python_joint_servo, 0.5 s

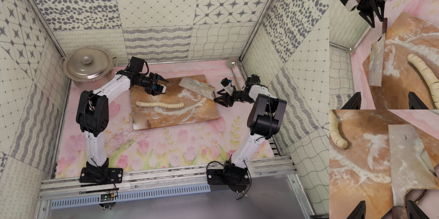R joints -18 112 76 -41 -53 -72, 413 -291 90, 37 72 -58, 88 -48 -3, 52. L joints -21 113 89 -27 51 94, 408 9 173, 9 -88 -47, -68 29 -68, 58. Camera -185 20 944, 51 -1 -86, 1 -100 2
right.servo_j([-0.311, 1.948, 1.320, -0.714, -0.928, -1.256])
right.gripper.move(0.052)
left.servo_j([-0.369, 1.975, 1.558, -0.466, 0.887, 1.638])
left.gripper.move(0.058)

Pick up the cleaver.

right.servo_j([-0.344, 1.990, 1.366, -0.719, -0.946, -1.284])
left.servo_j([-0.389, 1.993, 1.590, -0.386, 0.920, 1.677])
left.gripper.move(0.060)
